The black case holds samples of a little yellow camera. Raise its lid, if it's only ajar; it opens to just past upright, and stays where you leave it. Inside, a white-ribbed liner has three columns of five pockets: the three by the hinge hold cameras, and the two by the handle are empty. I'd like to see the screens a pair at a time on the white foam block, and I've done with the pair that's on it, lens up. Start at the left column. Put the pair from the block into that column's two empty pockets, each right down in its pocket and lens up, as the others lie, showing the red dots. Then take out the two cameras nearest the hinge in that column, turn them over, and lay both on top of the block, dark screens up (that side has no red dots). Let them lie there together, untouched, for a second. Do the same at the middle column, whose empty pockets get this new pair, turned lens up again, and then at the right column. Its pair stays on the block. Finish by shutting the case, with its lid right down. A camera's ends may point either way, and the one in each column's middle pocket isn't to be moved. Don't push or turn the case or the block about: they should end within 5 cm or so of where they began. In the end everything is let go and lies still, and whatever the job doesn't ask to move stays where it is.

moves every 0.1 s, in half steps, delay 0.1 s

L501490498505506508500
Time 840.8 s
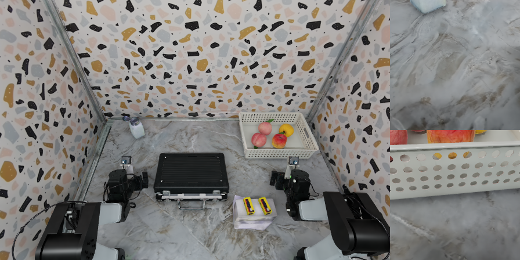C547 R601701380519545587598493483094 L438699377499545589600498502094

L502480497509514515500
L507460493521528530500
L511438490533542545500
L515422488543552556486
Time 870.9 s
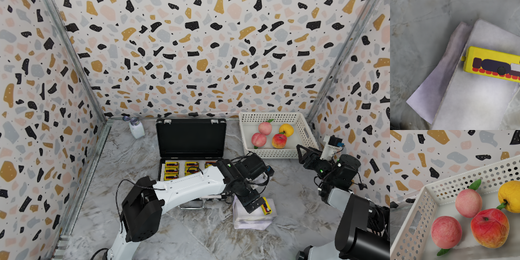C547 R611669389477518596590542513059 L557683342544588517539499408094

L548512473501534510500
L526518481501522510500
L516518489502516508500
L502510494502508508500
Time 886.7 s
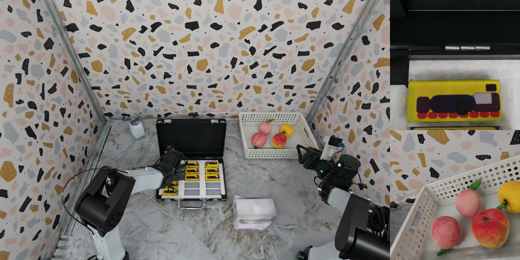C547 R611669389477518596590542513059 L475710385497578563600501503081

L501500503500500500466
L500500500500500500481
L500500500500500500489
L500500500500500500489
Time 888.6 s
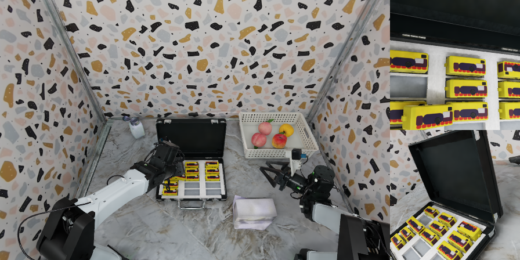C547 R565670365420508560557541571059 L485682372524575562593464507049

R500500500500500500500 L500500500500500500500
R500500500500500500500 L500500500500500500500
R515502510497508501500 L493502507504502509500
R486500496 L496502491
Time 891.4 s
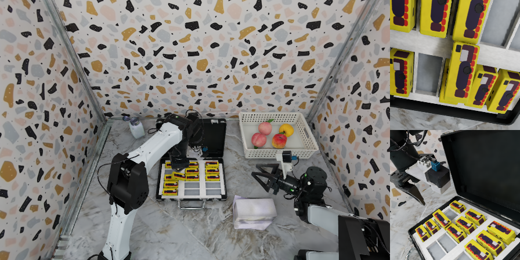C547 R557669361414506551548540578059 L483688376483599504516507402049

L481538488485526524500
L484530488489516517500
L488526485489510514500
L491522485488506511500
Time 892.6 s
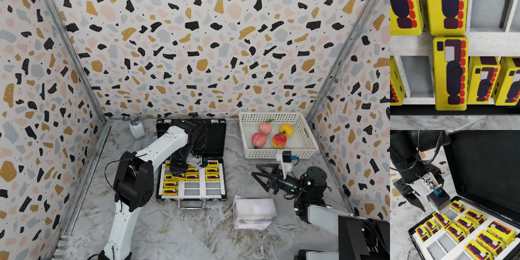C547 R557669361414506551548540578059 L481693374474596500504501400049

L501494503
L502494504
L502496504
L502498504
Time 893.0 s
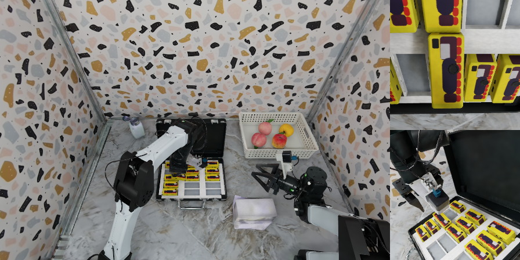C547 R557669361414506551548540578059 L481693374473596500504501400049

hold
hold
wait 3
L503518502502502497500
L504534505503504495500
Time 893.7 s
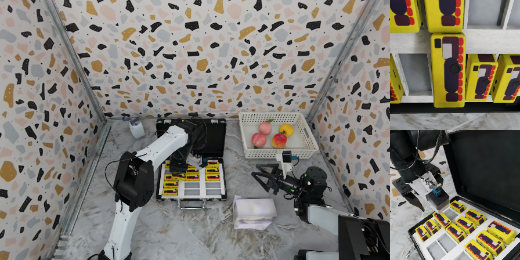C547 R557669361414506550548540578059 L481693374474596500504501400049

L504550505504504493500
L503552507505506492500
L502538511506504490500
L501524513508504491500
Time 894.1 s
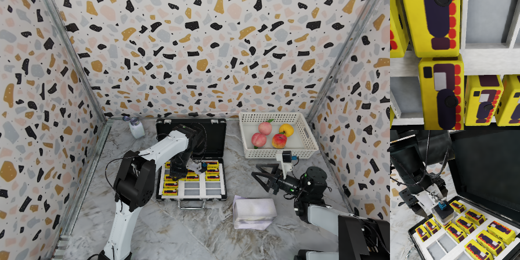C547 R557669361414506550548540578059 L480701374473596500502500400049

L499510513508502491500
L496506510507500493500
L497498505506500494500
L500492504504500493500
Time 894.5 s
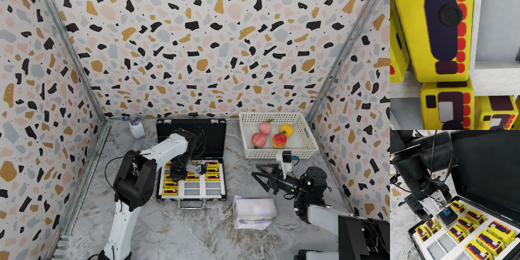C547 R557669361414506550548540578059 L480705375475597501501502400049

L499488502503500495500
L499488502
L497488501
L497488501
L497490501503500495469
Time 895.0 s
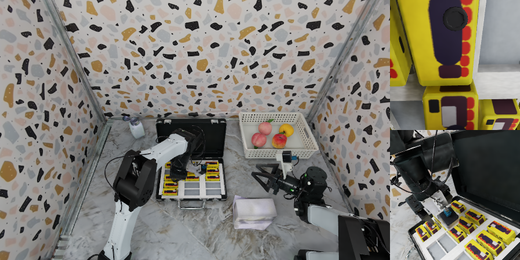C547 R557669361414506550548540578059 L480706375475597502501502400049

L497490501502500497469
L500490500504500498483
L502494501503500499493
L502498501501500498493
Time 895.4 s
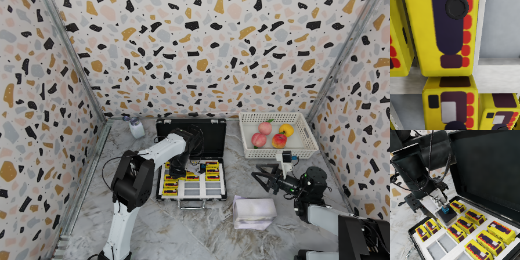C547 R557669361414506550548540578059 L480704375477597503501503400025

L500500500500500500493
L508482498
L515464498
L535432489498498485490
L550410482494496468490
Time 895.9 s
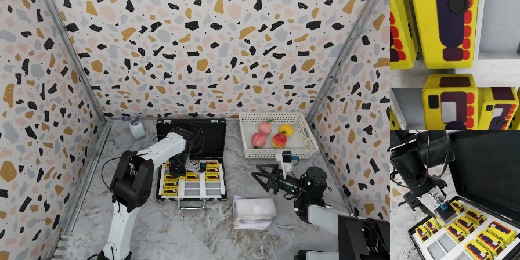C547 R557669361414506550548540578059 L481702376478598503501504400025

L560414462488492445504
L563420450484490428500
R489498495500494500500 L567434443483490416500
R480494490502490501500 L564448448479488411500
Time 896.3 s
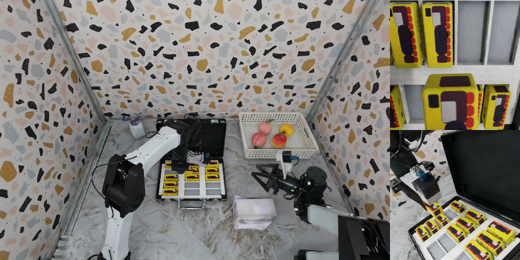C547 R557669361414506550548540578059 L488689371504600501504501400024

R464490482502482504500 L572456458481490407500
R453484477506476506500 L580456463484490402500
R437476469507468507500 L585450466486490399500
R428470464509464508500 L586440469487490397500
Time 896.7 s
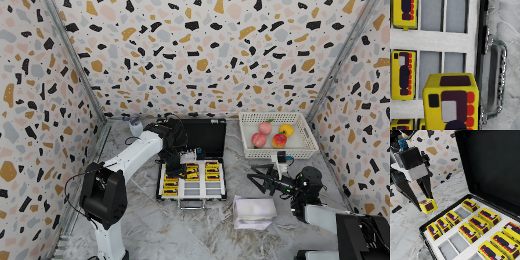C547 R551669358410504543541541582059 L493684362543590492509487401024

R428464464511462509500 L584430475488490395500
R433460467512464510500 L583426477489490394500
R441460474512468510500 L578422478491490395500
R444460476514470509500 L576414482493490396500
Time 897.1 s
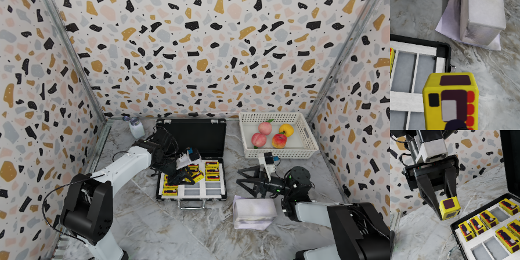C547 R539667352403500524522541588059 L502680354578561491509475404024

R451462481514476509500 L569410489496492402500
R455466486512480507500 L564404493500496407500
R463474491508486505500 L555406492501498416500
R467478496507490504500 L550410482502498418500
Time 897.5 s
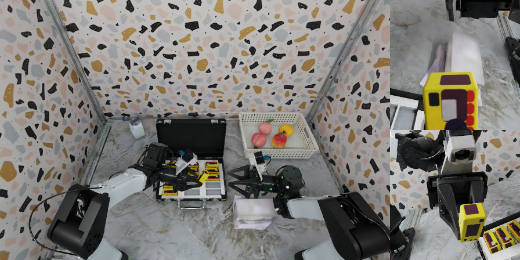C547 R531664348401496511508538592059 L509676352595530497508466406024

R476480501505496503500 L543416477502500426500
R480484506 L535426475501500432500
R488486511 L525438476502502444500
R496488514 L517444477503502454500
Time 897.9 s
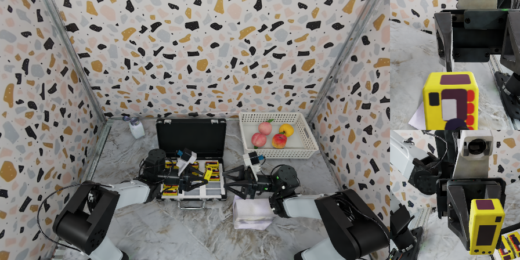C547 R527662346400495506503537593059 L514671351600508499502463407024

R498490515 L510448485508502465500
R499492513 L506454494511500476500
R499492513 L503468502510498485500
R499492513 L503484502505498492500
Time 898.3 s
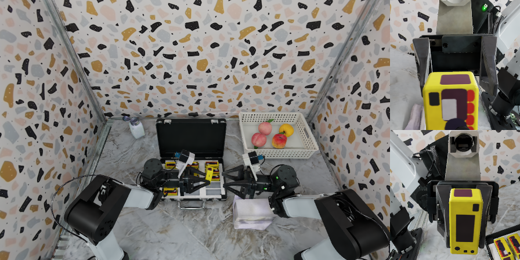C547 R526662346400494506504537593059 L515665348600494497495464407024

R500494512 L504494505503498495500
R500498507 L504498505
R500502504 L504500505
L504502505
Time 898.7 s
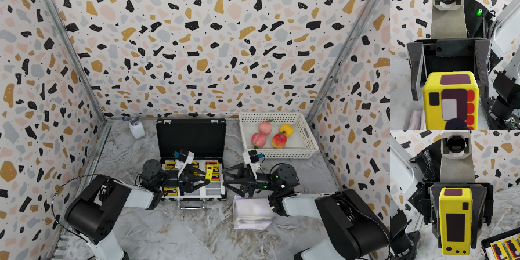C547 R526661348400494507504536593059 L515664348600492497495465406024

L502500504
hold
hold
hold
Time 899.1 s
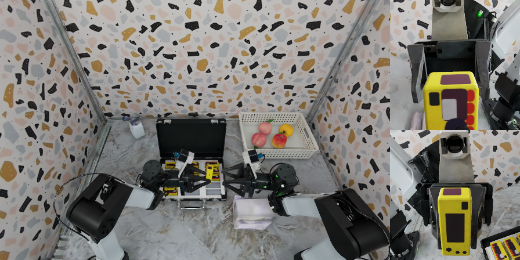C547 R526661348400494507505537593059 L516664349600492498495466406024

hold
R486490503503500502500
R470482507504502505500
R454476509504502505500
R449476510504504505500
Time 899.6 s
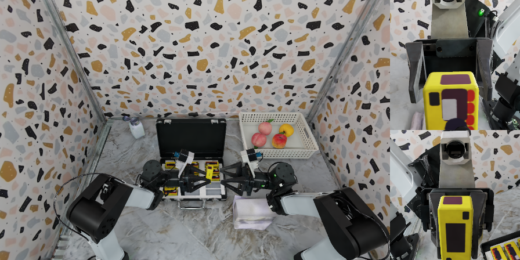C547 R523659349401493507504535593059 L516664349600491498495466406024

R459484512502506504500
R469494511501506503500
R480502509
R484502506
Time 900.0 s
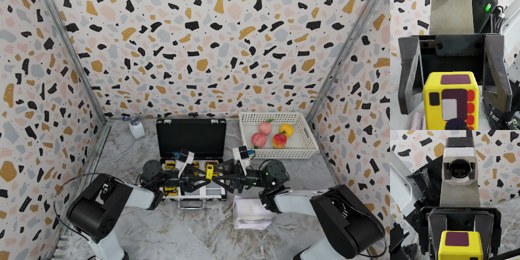C547 R517657350401491508504534594059 L516664349600491498495466406024

R491498504
R494498501
R496500500
R497500498
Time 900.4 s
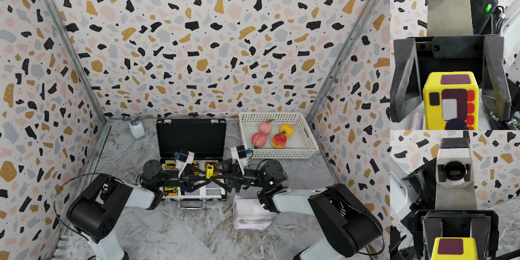C547 R516657350401491509505535594059 L516664349600492498495466406024

R495500497
R497500498
R498498499501500498460
R497500501501500498460
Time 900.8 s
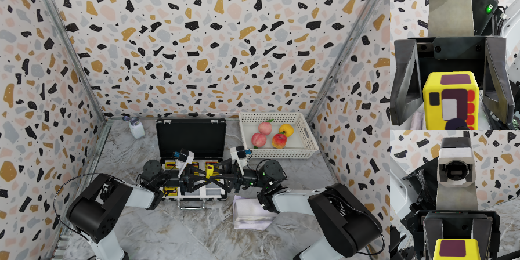C547 R515657350401491509505534594050 L516664349600492498495465406024

R500498500500500500477
R500496500502500501493
R500496500502500501494
R500498500500500500494
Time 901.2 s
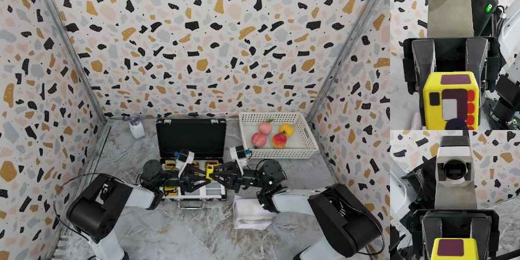C547 R515657350401491509506535594024 L516664349600492498495465406024

R498498499500500500504 L500500500500500500490
R500498500
R500498500 L500500500500500500526
L500500500500500500526
L500500500500500500518
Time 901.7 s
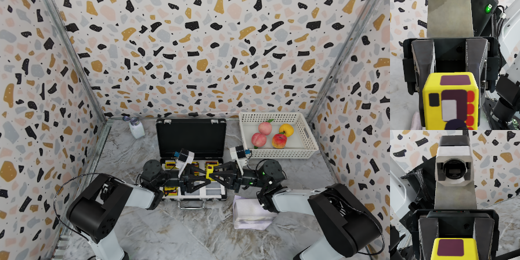C547 R515657350401491509506535594024 L516664349600492498495466406040

R501496498
R501496498
R501496498
R519498496501502498500 L482500503
R536502495498502496500 L463500503
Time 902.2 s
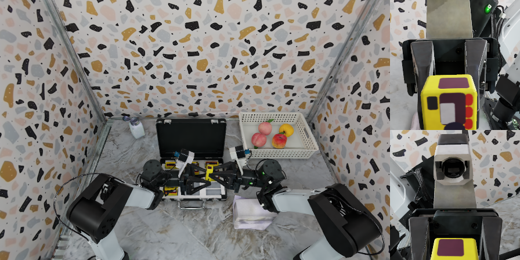C547 R515657351401492509506535593024 L516664349600492498495466406049

R560516491485512479500 L438510513495486508500
R576536484470520462500 L415522526490472520500
R580556478456528446500 L418534533481458533500
R579580479444532436500 L429548540478448543500
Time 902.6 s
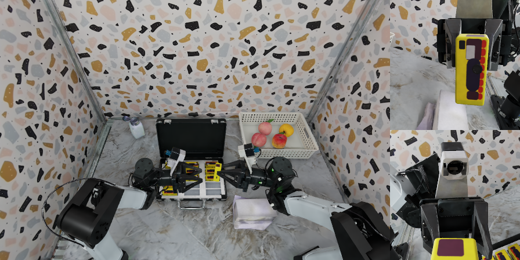C547 R523653350402499518516535592024 L507664353600496508506464407049

R579606488430536427500 L442576546469440549533
R585614490424540421500 L444598555461432554533
R594610479424542419500 L441602560459428557518
R599604468427542418500 L437592562464426557500
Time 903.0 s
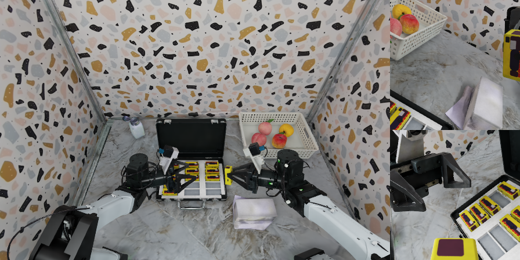C547 R533659350410531532543546578024 L498670359592518535539459417081

R600600462427542421500 L434580560468426558500
R602596458431542423500 L433576557471426557500
R601590460431542426500 L428572558472424556500
R600584462433542427500 L425570559472424556500
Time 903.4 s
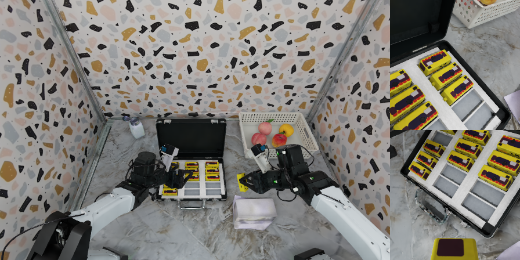C547 R546668349436569534574543551024 L492680367567547557574464443081

R594576460436542429500 L422574559471424553500
R591570461440540431500 L421576557472424551500
R584564461447538438500 L425572552476430546500
R579560465453536444500 L428566549480436542500
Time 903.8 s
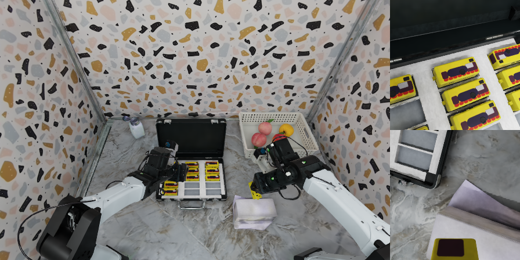C547 R558678346470593521593525526024 L485689377532568566594481473081

R566556466459532453500 L436558545485446535500
R556552472465528461500 L445554541487456527500
R541544476475520472500 L459542531493468519500
R529538480481516481500 L469532523495478511500
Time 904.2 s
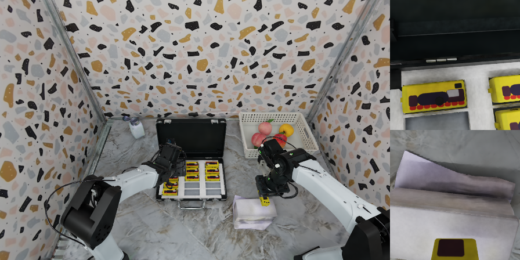C547 R566686344493600506599506510024 L478699384505576564600496496081

R519528481486510489500 L478518512498486506500
R513526480486508491500 L484508506500490504500
R511522479487506494500 L488502504501492503500
R509522478486506496500 L490502505501492503500
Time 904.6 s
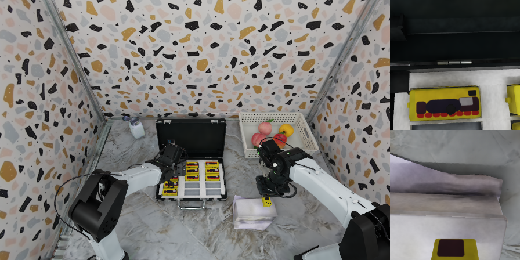C547 R568687344498600505600502506024 L477701386500577563600500501081

R508522477486504496500 L491502504500492500500
R508522477486504496500 L491502504500494500500
R507518481488504497500 L492504502
R503510488492502497500 L493504500
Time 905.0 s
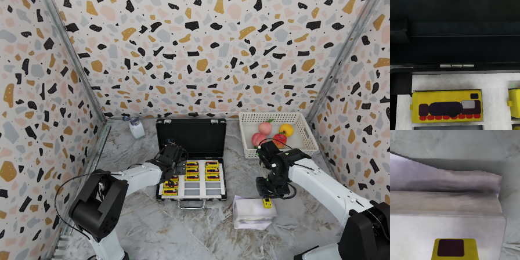C547 R569689343499600502600501505024 L477701386499577564600500502081

R503504492 L493504500
R502500494 L496502500
R500500496 L496502500
hold
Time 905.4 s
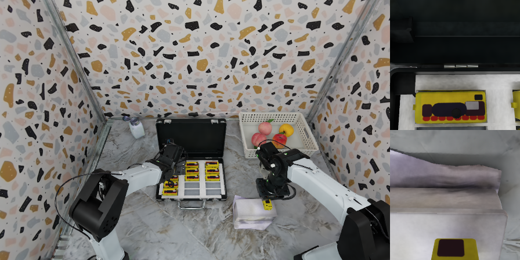C547 R569690342500600500600500504024 L476702386498577564600500504081

hold
hold
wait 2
R500518500 L501512510
R500536500 L501524524
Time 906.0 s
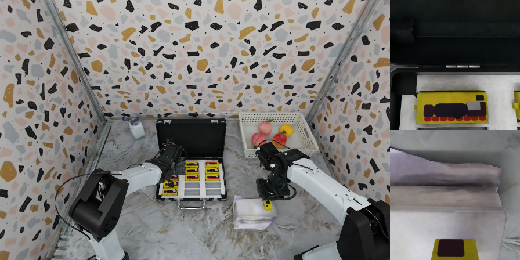C547 R569690341500600499600500504024 L476702386497577564600500504081

R499542502 L502534534
R495534508 L504530543
R492520516507500504500 L509518539507504497500
R492514516508500505500 L514508535508504495500
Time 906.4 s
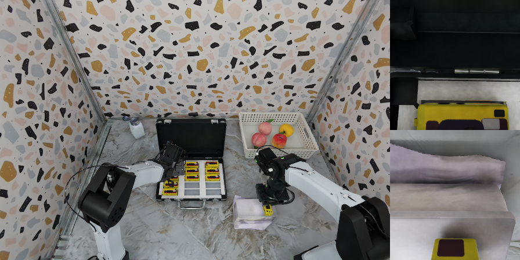C547 R570696339502600496600499504024 L474709389494579561600502506081

R493508515507500504500 L516500527508506495500
R495506511505500503500 L515498521507506497500
R496504510 L511498516504506498500
R497504508 L510498514504506498500
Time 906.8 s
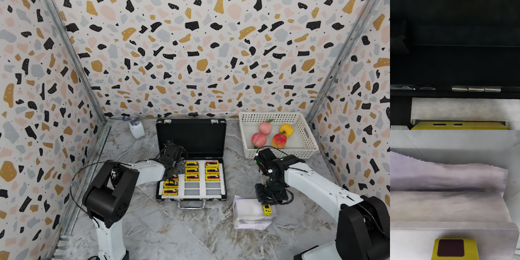C547 R570697340501600498600499504024 L474710392495578562600502506081

R497504508 L510498511
R497506508 L509498508
R495504508503500502524 L510498506
R496504507503500502524 L510500506
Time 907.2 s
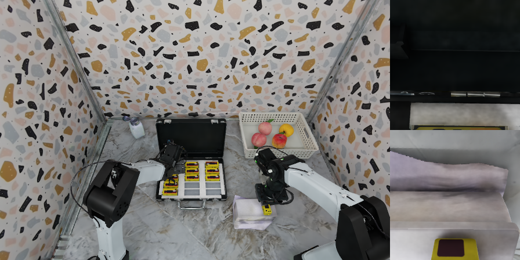C547 R570697340501600498600499504028 L474711393495578563600501506081

R497490508503500502515 L508500505
R500474504 L507500504
R494446501504496505500 L503500502500502500467
R488418504508494510500 L502500501500500500467
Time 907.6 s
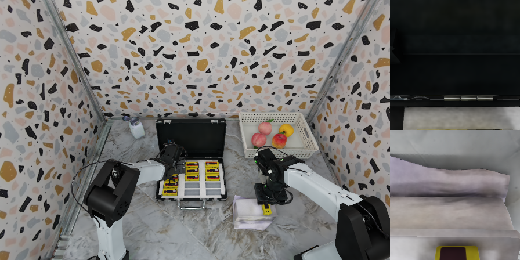C547 R569697341500600499600500504047 L475711394497577563600501504074

R473412504520484525500 L500500500500500500481
R463416503529476537500 L499502497500498500489
R454434497532468546512 L499486497500498500489
R449450498533464549512 L499470497500498500489
